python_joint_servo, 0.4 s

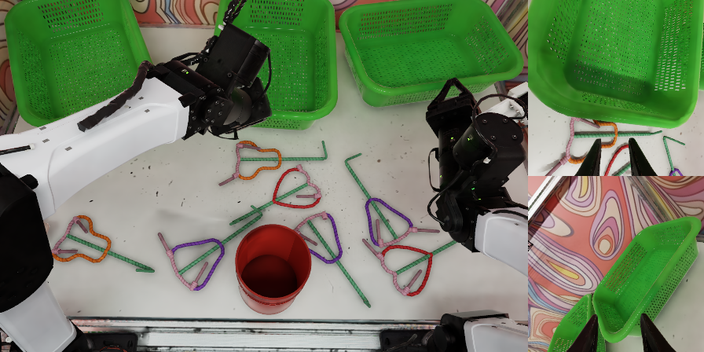R joints 5 75 26 43 19 46, 391 -332 200, 96 -26 -10, -25 -67 -70, 38. L joints -38 107 86 -32 -6 -50, 398 18 139, 53 -27 -80, 14 -91 39, 23. Camera -16 15 690, 45 -3 -89, -1 -100 3
right.servo_j([0.080, 1.309, 0.454, 0.744, 0.333, 0.807])
right.gripper.move(0.038)
left.servo_j([-0.669, 1.870, 1.495, -0.564, -0.111, -0.874])
left.gripper.move(0.023)

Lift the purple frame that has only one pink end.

right.servo_j([0.093, 1.250, 0.451, 0.723, 0.391, 0.933])
left.servo_j([-0.793, 2.057, 1.812, -0.937, -0.062, -1.153])
left.gripper.move(0.022)
